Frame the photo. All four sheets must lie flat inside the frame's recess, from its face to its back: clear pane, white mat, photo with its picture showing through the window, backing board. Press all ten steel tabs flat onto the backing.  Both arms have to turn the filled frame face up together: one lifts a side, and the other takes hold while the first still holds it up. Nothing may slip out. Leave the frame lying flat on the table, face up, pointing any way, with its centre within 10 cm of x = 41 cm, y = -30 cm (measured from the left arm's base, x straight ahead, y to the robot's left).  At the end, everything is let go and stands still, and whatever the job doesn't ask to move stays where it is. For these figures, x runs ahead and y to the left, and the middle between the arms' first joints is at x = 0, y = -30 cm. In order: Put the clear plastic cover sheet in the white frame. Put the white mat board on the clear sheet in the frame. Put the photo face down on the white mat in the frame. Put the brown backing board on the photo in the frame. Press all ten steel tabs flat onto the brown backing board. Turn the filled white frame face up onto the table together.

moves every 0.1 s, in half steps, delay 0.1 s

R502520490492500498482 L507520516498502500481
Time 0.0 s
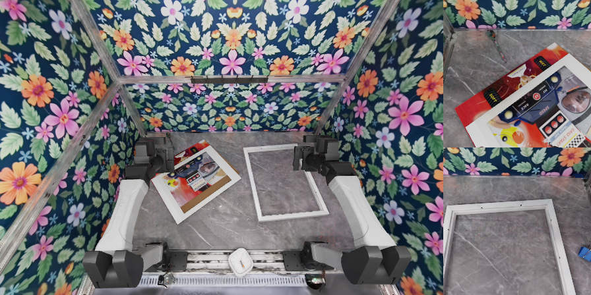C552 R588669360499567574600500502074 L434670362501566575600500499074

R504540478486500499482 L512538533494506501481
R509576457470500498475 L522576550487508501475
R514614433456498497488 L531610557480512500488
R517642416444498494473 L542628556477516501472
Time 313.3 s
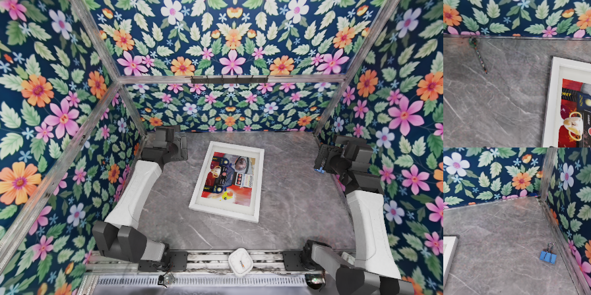C552 R606655352517554582598501480073 L445667371502567574600497500068

L437520440501504506506
L472526468497508504500
L489530485495506503500
L495530493494506501500
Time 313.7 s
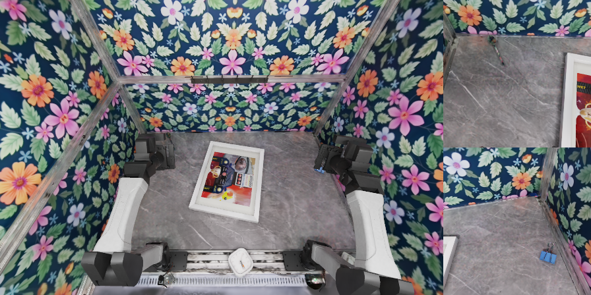C552 R606655352517554582598501480073 L435665362501564577600499500074

L495528493494504501500
L495524495
L495524495
L495520497
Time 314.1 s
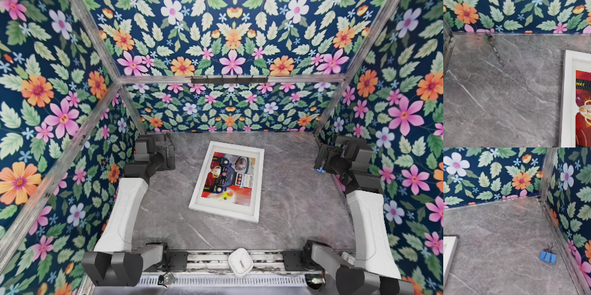C552 R606655352517554582598501480073 L435667362502565576600499498074

L496512497
L498506500
hold
hold
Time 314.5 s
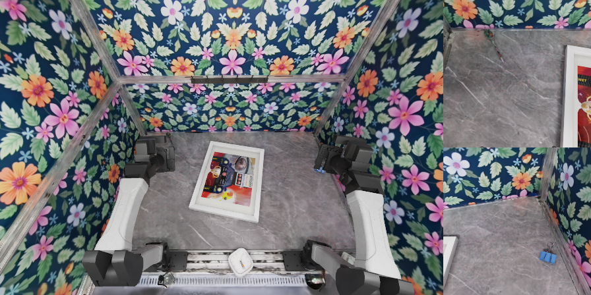C552 R606655352517554582598501480073 L435669361502566575600499498074

hold
hold
hold
hold
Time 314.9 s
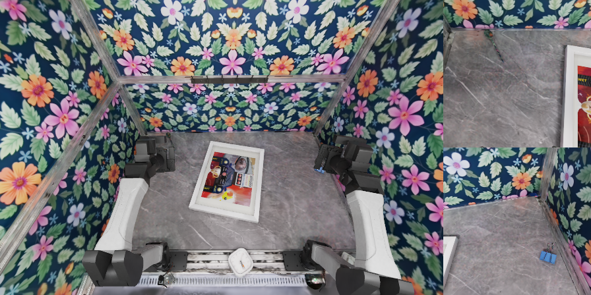C552 R606655352517554582598501480073 L435669361502566575600499498074

hold
hold
hold
hold
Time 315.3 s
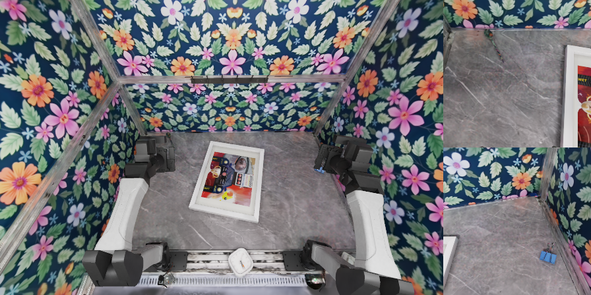C552 R606655352517554582598501480073 L435669361502566575600499498074

hold
hold
hold
hold
